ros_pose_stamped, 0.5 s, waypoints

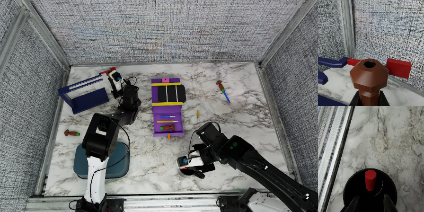R 155 -75 133, -11 51 -86, 97 23 1, 29. L 572 274 130, 76 65 0, 65 -76 0, 21. Camera 32 49 914, 44 -1 -90, -2 -100 0
right_pose: {position: {x: 0.1549, y: -0.0751, z: 0.1329}, orientation: {x: -0.597, y: -0.756, z: -0.170, w: 0.209}}
right_gripper: {position: 0.0287}
left_pose: {position: {x: 0.5718, y: 0.2737, z: 0.1295}, orientation: {x: -0.663, y: -0.245, z: -0.664, w: 0.242}}
left_gripper: {position: 0.0209}

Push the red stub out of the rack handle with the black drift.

right_pose: {position: {x: 0.1515, y: -0.0749, z: 0.1269}, orientation: {x: -0.608, y: -0.748, z: -0.167, w: 0.209}}
right_gripper: {position: 0.0283}
left_pose: {position: {x: 0.5718, y: 0.2737, z: 0.1296}, orientation: {x: -0.663, y: -0.245, z: -0.664, w: 0.242}}
left_gripper: {position: 0.0000}
